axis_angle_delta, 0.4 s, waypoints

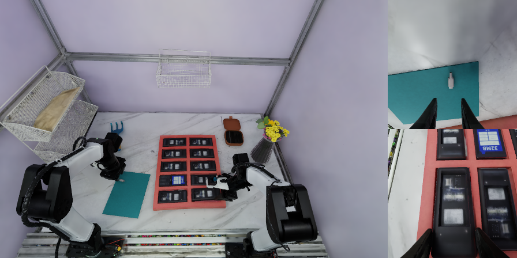R 224 -171 53, -5 62 -78, 100 7 -1, 55. L 278 286 60, -1 0 -100, 97 -23 -1, 31. Camera -98 -54 862, 65 0 -76, 3 -100 3

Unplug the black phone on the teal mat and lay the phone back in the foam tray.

right position: -0.2 0.6 -1.0; rotation: 0.99 0.12 -0.05 2.1; gripper: 4.1
left position: 0.0 0.0 0.0; rotation: -0.46 0.72 -0.52 0.3; gripper: 3.2
